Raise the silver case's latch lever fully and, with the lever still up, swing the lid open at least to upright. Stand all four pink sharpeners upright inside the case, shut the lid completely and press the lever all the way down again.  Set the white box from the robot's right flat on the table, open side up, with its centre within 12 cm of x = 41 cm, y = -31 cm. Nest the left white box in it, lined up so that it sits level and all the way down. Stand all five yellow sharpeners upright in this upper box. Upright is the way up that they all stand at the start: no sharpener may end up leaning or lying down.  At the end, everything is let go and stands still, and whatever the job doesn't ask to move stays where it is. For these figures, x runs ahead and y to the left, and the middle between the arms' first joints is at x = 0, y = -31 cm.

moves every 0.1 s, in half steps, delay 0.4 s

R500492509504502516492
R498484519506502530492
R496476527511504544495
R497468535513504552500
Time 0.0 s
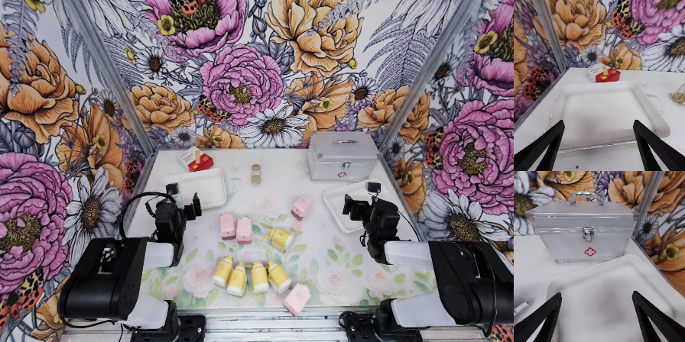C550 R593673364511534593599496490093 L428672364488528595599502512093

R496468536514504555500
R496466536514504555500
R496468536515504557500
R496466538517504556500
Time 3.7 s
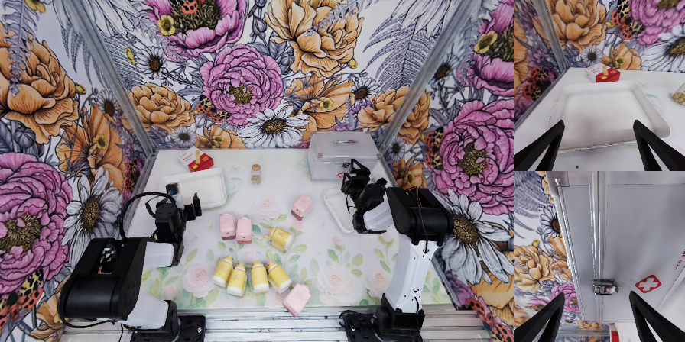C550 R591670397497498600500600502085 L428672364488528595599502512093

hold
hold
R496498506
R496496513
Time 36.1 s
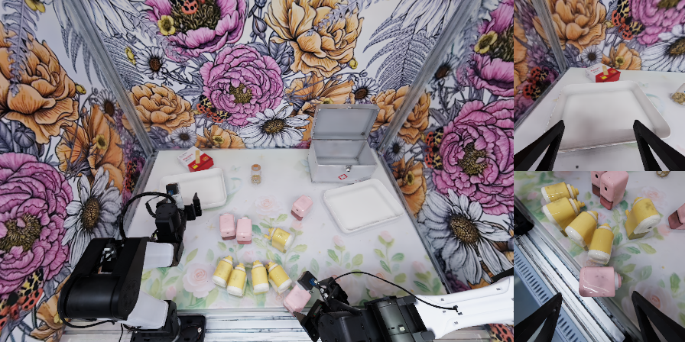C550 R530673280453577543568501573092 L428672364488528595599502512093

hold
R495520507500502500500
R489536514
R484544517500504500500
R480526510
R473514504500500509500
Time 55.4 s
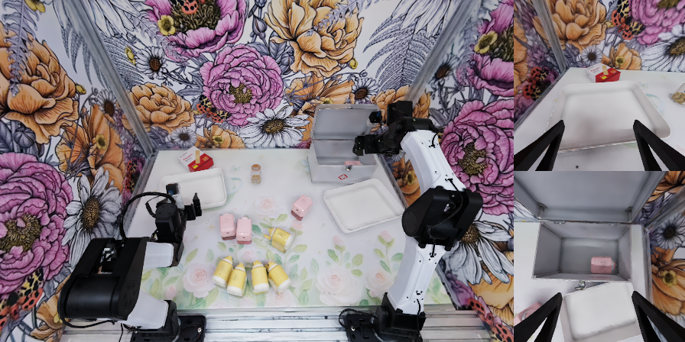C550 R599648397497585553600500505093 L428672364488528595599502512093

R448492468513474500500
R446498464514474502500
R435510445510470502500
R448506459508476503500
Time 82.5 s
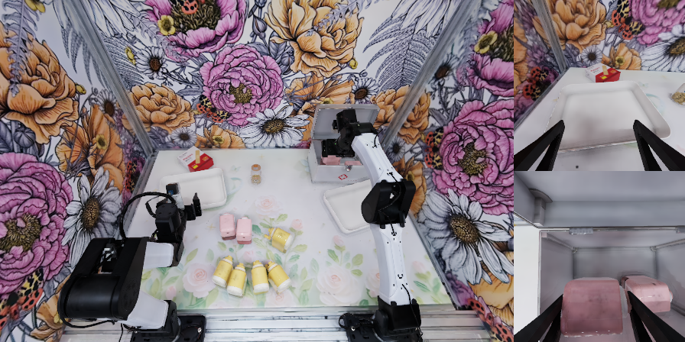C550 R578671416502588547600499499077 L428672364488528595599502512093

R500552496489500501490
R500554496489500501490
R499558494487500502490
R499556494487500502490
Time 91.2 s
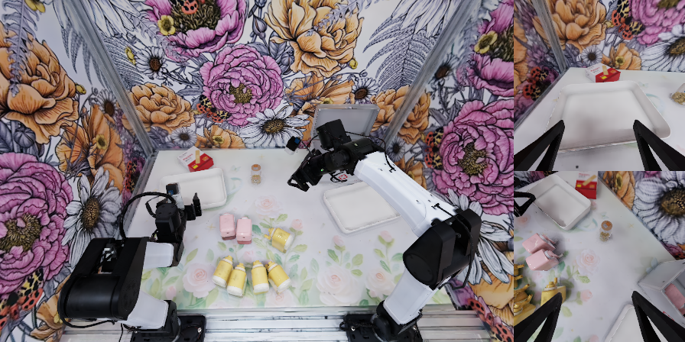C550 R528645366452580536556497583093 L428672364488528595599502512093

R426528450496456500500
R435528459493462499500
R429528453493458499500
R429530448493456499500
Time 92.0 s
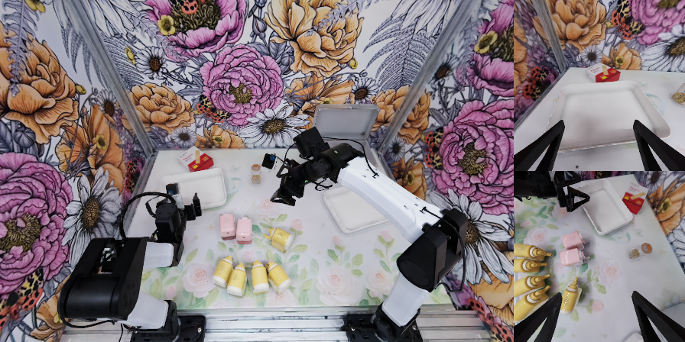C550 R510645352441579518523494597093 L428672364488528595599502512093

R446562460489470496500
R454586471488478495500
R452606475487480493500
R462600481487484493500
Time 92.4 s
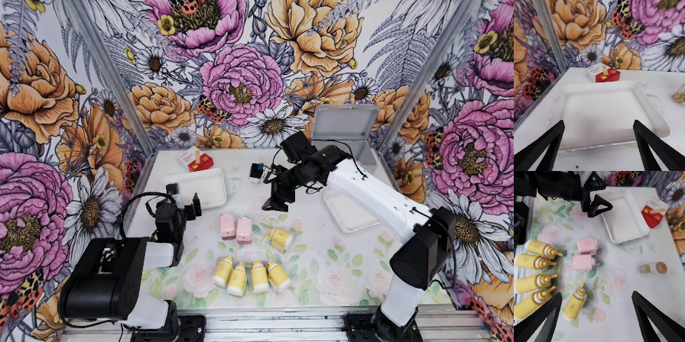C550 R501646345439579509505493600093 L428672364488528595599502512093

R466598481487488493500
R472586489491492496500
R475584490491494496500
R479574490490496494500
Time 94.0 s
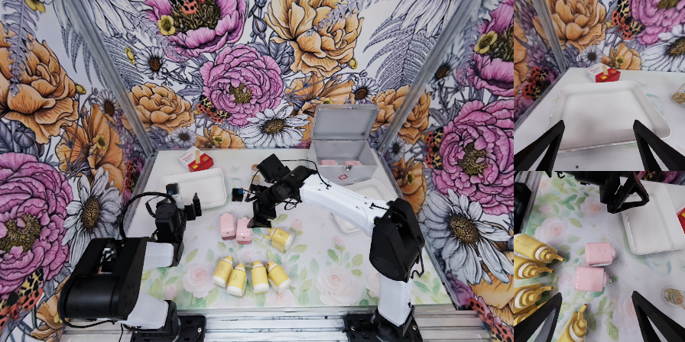C550 R489665340440580500492494599093 L428672364488528595599502512093

R499550489491498491500
R499548489491498491500
R499544489492498493500
R500530491493500495500
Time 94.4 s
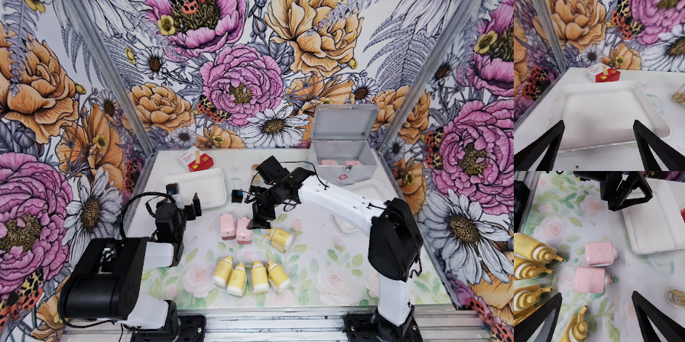C550 R488667340440580499492495600093 L428672364488528595599502512093

R502514495
hold
hold
hold
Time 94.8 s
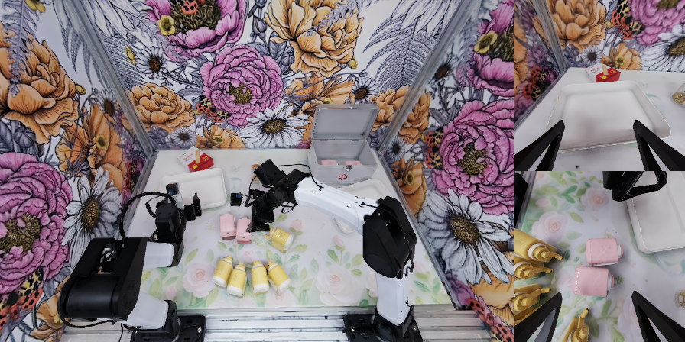C550 R488672339442582496491498600093 L428672364488528595599502512093

R493518499500504500500
R487532497
R482542496500506500500
R485532501503506501500
R486526507503508501500
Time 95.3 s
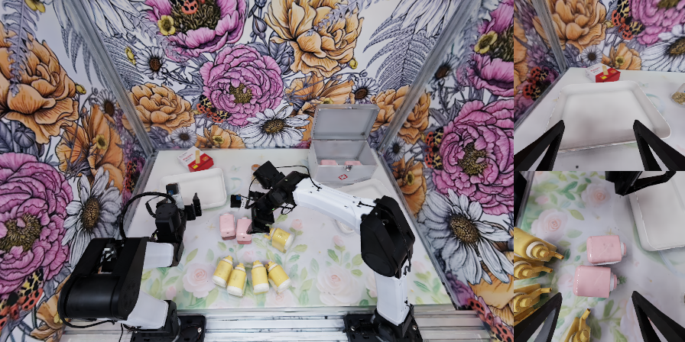C550 R488674339443582496491499600093 L428672364488528595599502512093

R487520509503508501500
R487520509503506501500
R489524505503506501500
R491524504
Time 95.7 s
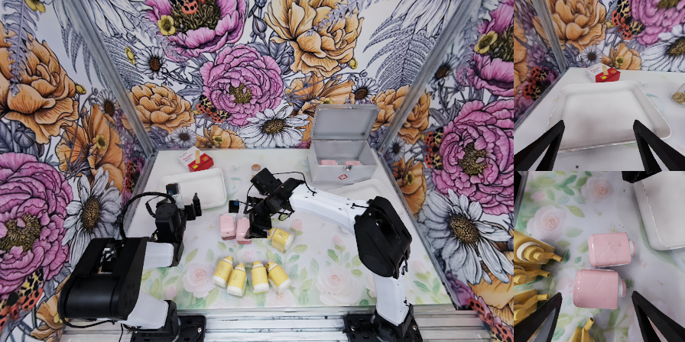C550 R487679337443582495493501600093 L428672364488528595599502512093

R492522506
R490520507503504501500
R490516507
R494512505
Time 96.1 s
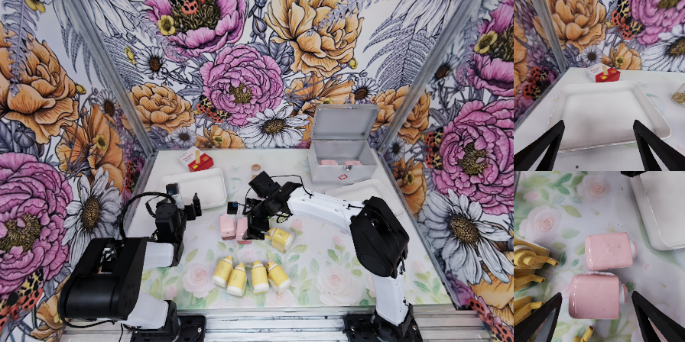C550 R485682337443582497496500600093 L428672364488528595599502512093

R496506504
R498504505
R498504505
R500504504
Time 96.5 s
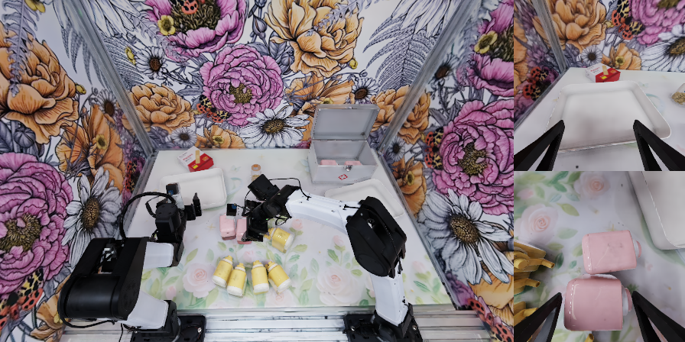C550 R484685337443582498497500600093 L428672364488528595599502512093

R499504503
R499504503500502500467
R500502500500502500467
R500502500500502500482
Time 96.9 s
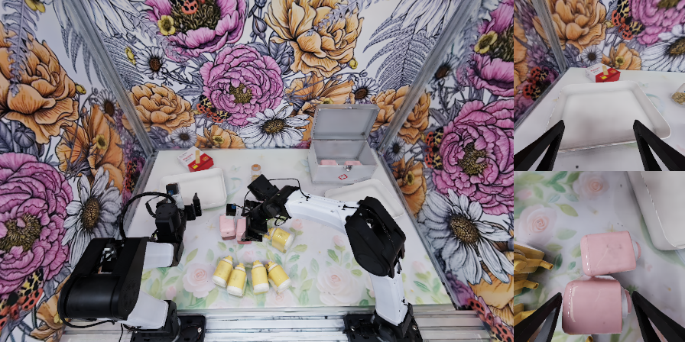C550 R484685338442582499498500600093 L428672364488528595599502512093

R500502500500500500484
R502502499500500500484
R502502499500500500484
hold
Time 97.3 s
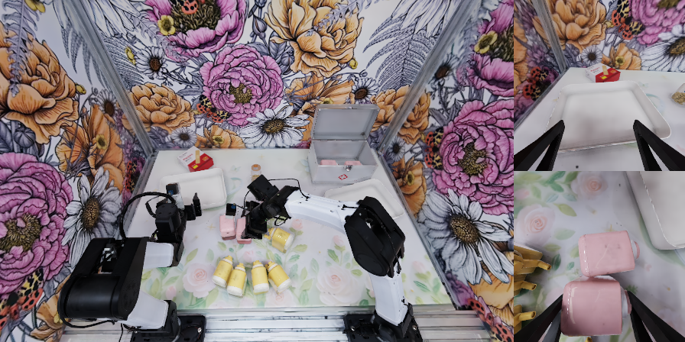C550 R484685338442582500498499600077 L428672364488528595599502512093

hold
hold
hold
hold
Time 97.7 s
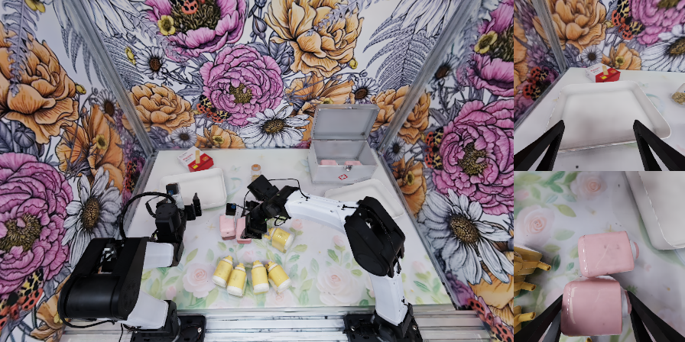C550 R483685338442581500499499600077 L428672364488528595599502512093

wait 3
R501452497503498501490
R497402499505498506490
R505356502507502505490
R502360504509502509490
R504324509512504514490
R505358506511502513490
R527350513506512508490
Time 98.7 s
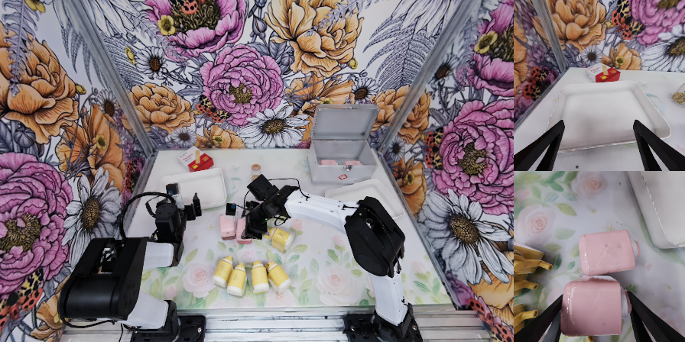C550 R484684338444583499499501600077 L428672364488528595599502512093

R547342519504520504490
R544362516504518504490
R563350527506528504490
R580348530504534500490
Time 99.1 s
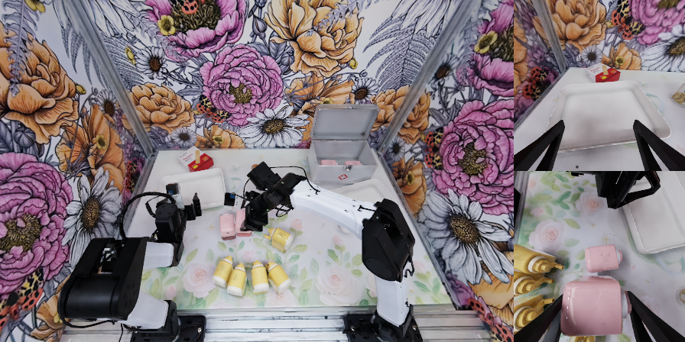C550 R484669338443582501500498600077 L428672364488528595599502512093

R565374523503528501490
R569386526505528502490
R576404522505528502490
R582406526505532502490
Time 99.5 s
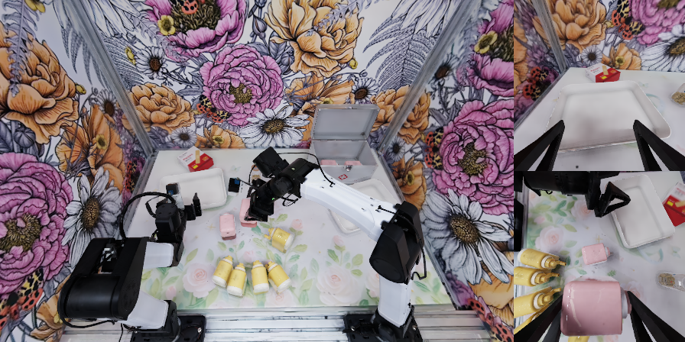C550 R490656342445583507509498600077 L428672364488528595599502512093

R569408526507528505490
R570414532511528508490
R572428536514526511490
R580440545514530511490
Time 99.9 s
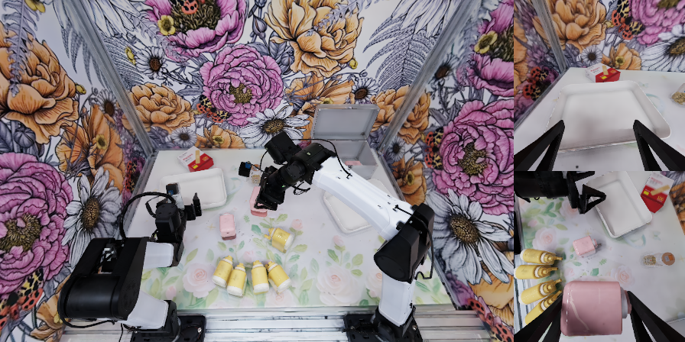C550 R499647347450586513523499597077 L428672364488528595599502512093

R568446538513524509490
R563444542516524510490
R564442544519524511490
R572442547520528513490
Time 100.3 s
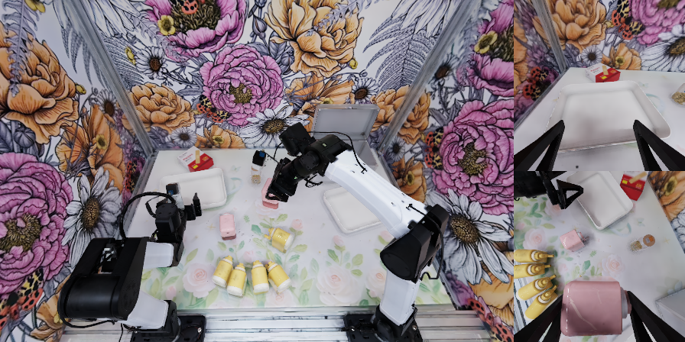C550 R510644353454586520537499593077 L428672364488528595599502512093

R582436553521530512490
R582432557521530512490
R579432555521530512490
R577444555521528510490
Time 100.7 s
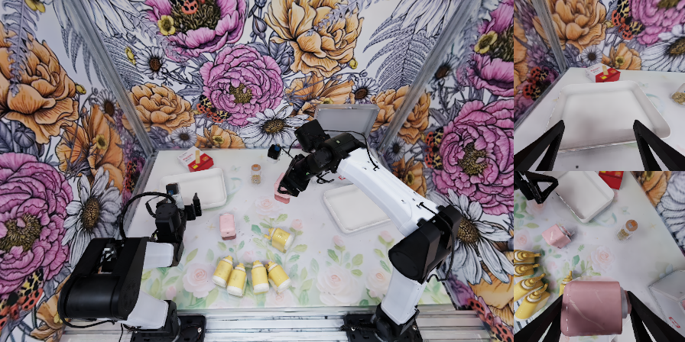C550 R520645359457587526548498588077 L428672364488528595599502512093

R576452554518528509490
R575458556517528507490
R555456542517522507490
R553452547519520506490
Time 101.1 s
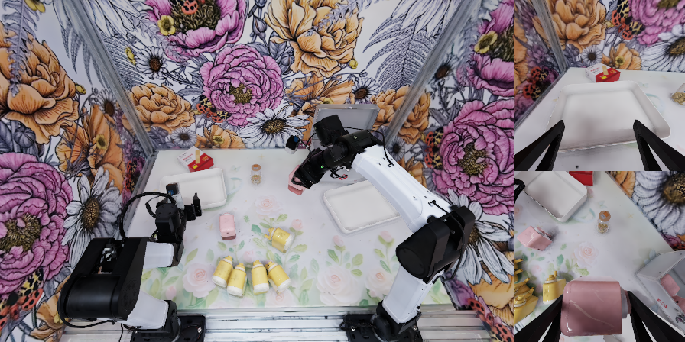C550 R533644367461586534561496579077 L428672364488528595599502512093

R555448553520522508490
R565444564521526507490
R559444560521522507490
R560446562521522507490
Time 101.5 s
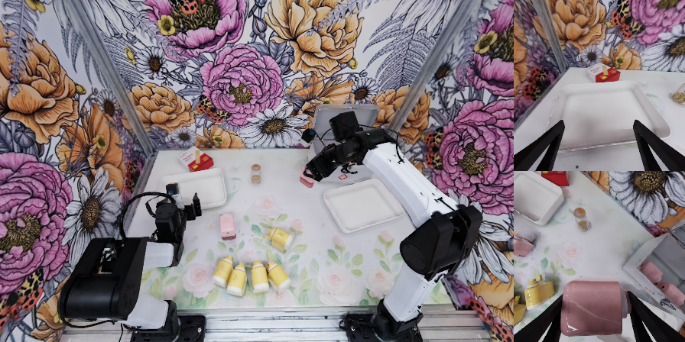C550 R544644374466584541571495570077 L428672364488528595599502512093

R563448560521524505490
R575448565521528505490
R558448554521522505490
R560448553521522505490
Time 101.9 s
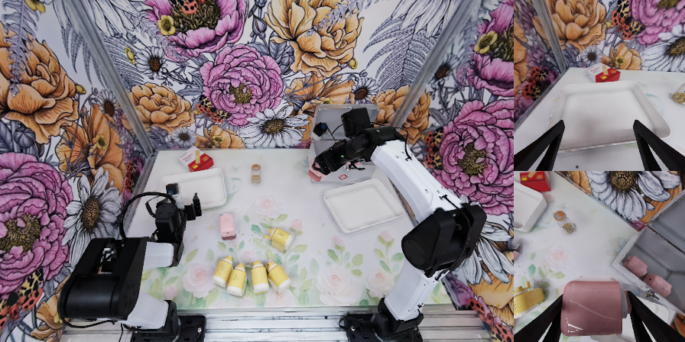C550 R554643380470583547579494561077 L428672364488528595599502512093

R563446554521522505490
R574444564521526505490
R588444568522530504490
R589446567521532503490
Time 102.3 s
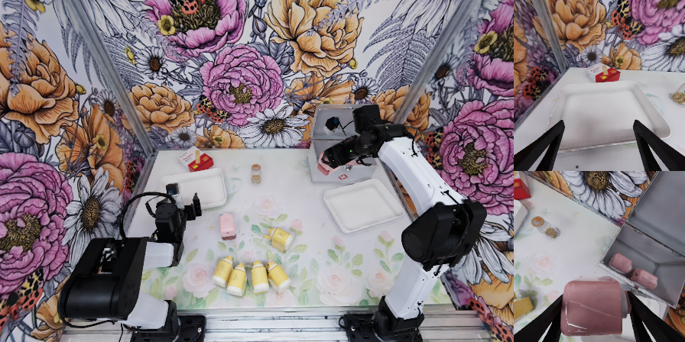C550 R564643387475582552586493551077 L428672364488528595599502512093

R588446564521532503490
R584448565521532503490
R586450564521532505490
R584452561521530505490
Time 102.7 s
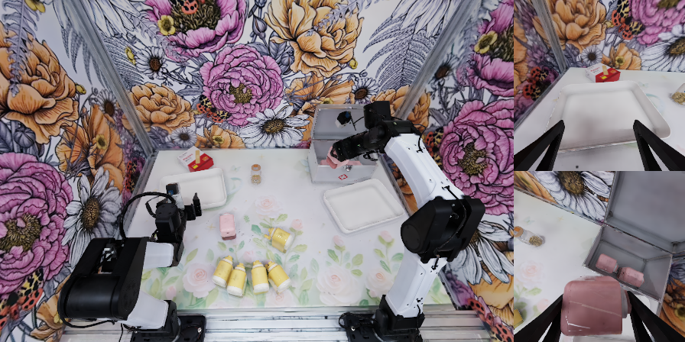C550 R574642394481580557591493540077 L428672364488528595599502512093

R576462567521530505490
R568470573521530505490
R561476577521528507490
R545472558521522505490
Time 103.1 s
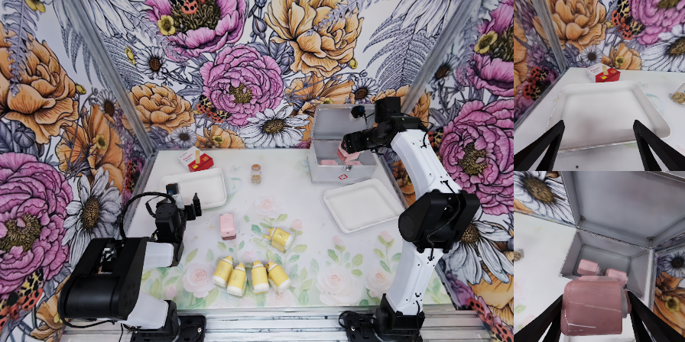C550 R587642402489578561596493526077 L428672364488528595599502512093

R538472550521520505490
R534466546520518504490
R530464552521516503490
R528460542521512503490
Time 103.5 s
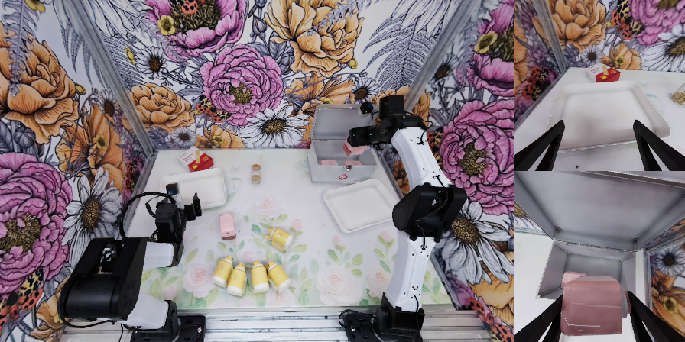C550 R596646411495577564599496513077 L428672364488528595599502512093

R528464533519512502490
R529460530519510502490
R528458533521510501490
R526460534520510499490
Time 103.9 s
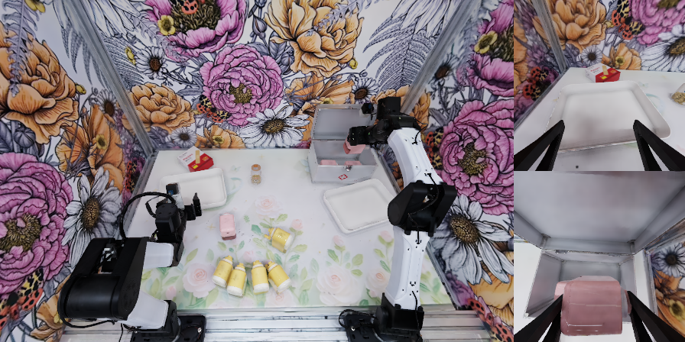C550 R598649417498576565600498506077 L428672364488528595599502512093

R525460532518510500490
R525456532518510500490
R523458529518508500490
R522460518515508499490
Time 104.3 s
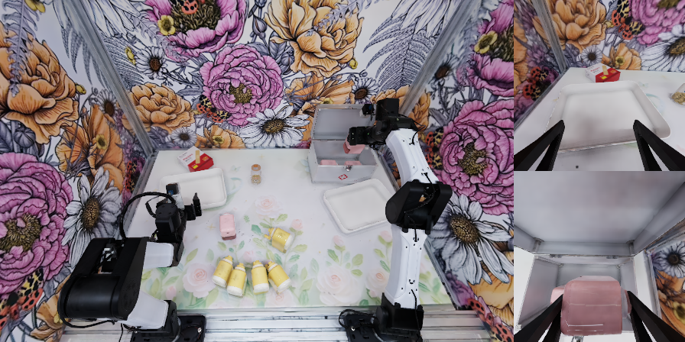C550 R600652419499576565600500503077 L428672364488528595599502512093

R521460512513506500490
R520458513513506500490
R520458513513506500490
R519458511513504500490
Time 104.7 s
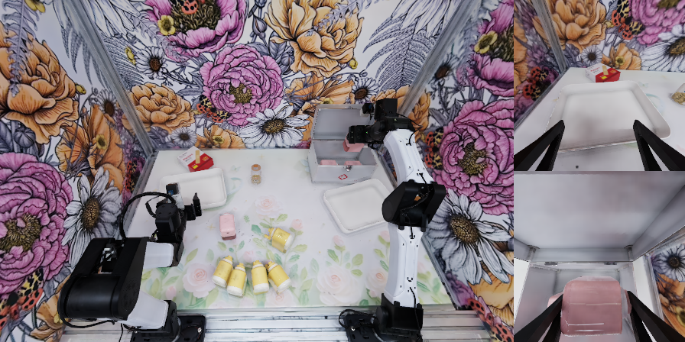C550 R601653422500575567600500500077 L428672364488528595599502512093

R518456509513504498490
R515458508513504498490
R510464506511502499490
R502482504506500499490
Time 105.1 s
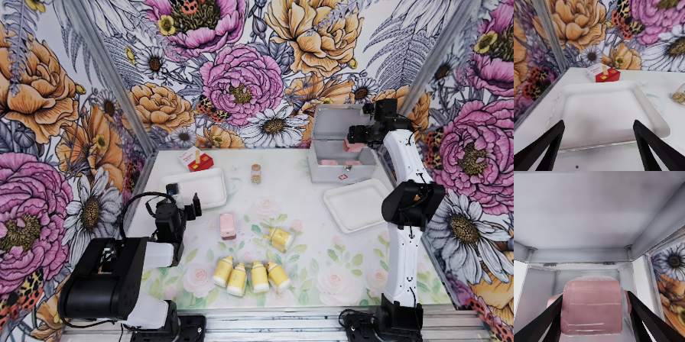C550 R601653423500574567600500499077 L428672364488528595599502512093

R499488503
R498488501
R498490501
R497490499
